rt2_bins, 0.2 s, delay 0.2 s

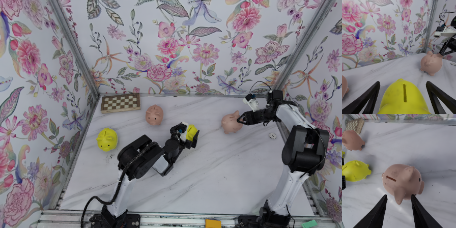R 462 -289 114, 36 54 -76, 45 -81 -36, 48. L 407 -11 111, 87 -50 3, -50 -87 1, 93. Camera -136 62 884, 64 2 -77, 1 -100 -1

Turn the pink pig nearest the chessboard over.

0 128 128 128 128 128 128 120 128 129 129 127 128 128 0
